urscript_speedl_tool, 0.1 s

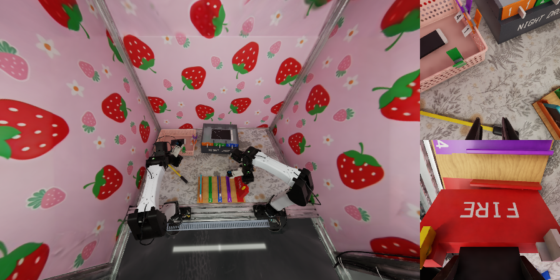R 232 752 291, 12 98 -13, -1 14 99, 60. L -200 684 408, 30 77 56, 88 0 -48, 22. Camera 893, 0 77 63, 100 0 0

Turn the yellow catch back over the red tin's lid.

speedl(in_tool([-0.001, -0.003, -0.003, 0.00, 0.00, 0.00]), a=5) # right
rq_move(203) # right
speedl(in_tool([0.000, 0.000, 0.000, 0.00, 0.00, 0.00]), a=5) # left
rq_move(194) # left
